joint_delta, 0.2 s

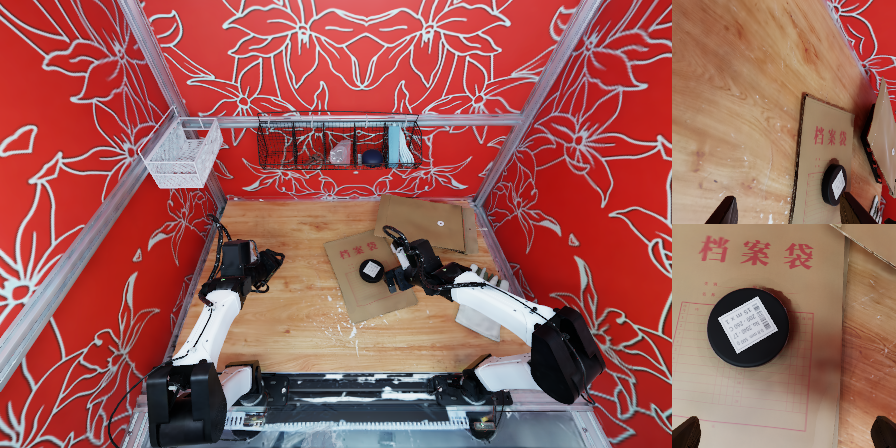R joints 32 79 50 -24 4 5, 311 -134 113, 54 24 -81, 41 -91 0, 97. L joints 5 65 41 -20 22 -47, 324 257 156, 69 -34 -64, 35 -62 71, 59. Camera -130 65 881, 65 0 -76, 0 -100 -1

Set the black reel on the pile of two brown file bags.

R425328399425489489501 L500500500500500500501
